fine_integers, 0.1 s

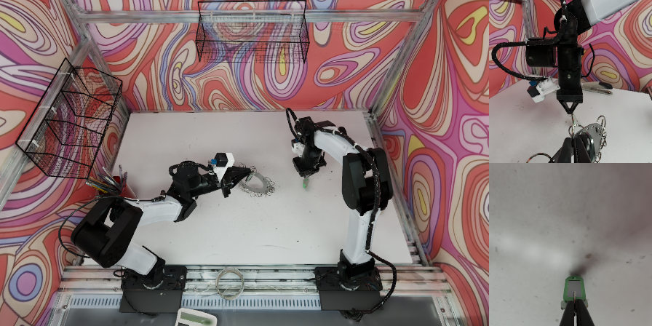R 352 -206 68, -1 -1 -100, 34 -94 0, 2. L 271 12 219, 34 -94 -1, -94 -34 1, 2. Camera -184 -1 937, 56 2 -83, 1 -100 -2
35213,-20623,6802,30897,5423,-162,153,27124,1165,21921,14700,-10266,14431,163

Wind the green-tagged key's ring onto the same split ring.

36639,-19857,5202,30842,5443,-591,0,27117,1162,21920,14685,-10254,14440,0
